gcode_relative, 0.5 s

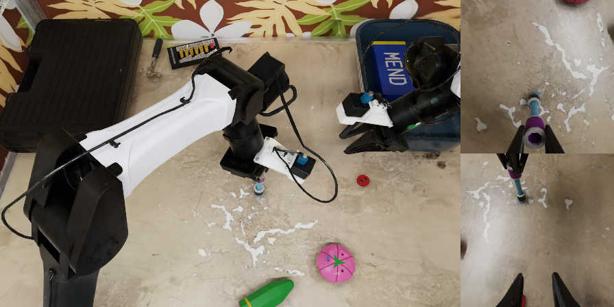R 364 -173 111, -8 66 -75, 99 12 -1, 30. L 304 0 97, -12 -25 -96, -90 44 0, 21. Camera 18 24 703, 47 5 -88, 3 -100 -4

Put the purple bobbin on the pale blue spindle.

T1 G91 G1 X0.0 Y0.0 Z0.0 A0.0 B0.0 C0.0 S29.7
T2 G91 G1 X-0.5 Y-0.1 Z-4.5 A0.0 B0.0 C0.0 S15.7
